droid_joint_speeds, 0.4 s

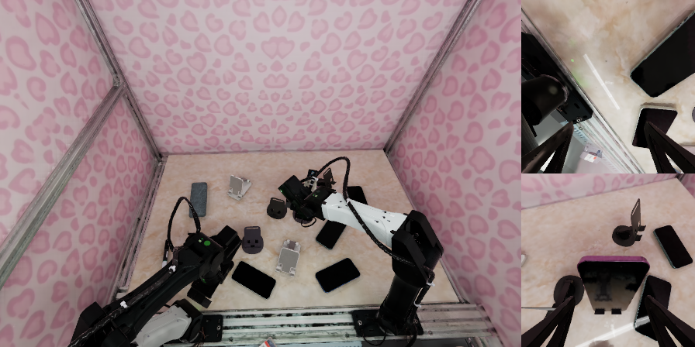R joints 42 105 80 -42 36 52, 378 -96 129, 63 -22 -74, -30 -95 2, 89. L joints -37 62 43 -76 -1 -98, 101 231 85, -7 7 -100, 87 -48 -9, 90. Camera -103 89 875, 64 -2 -77, -3 -100 0

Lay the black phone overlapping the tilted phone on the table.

[-0.04, 0.05, -0.04, 0.08, -0.01, -0.04, 0.07, 0.00, 0.00, 0.00, 0.00, 0.00, 0.00, 0.00]
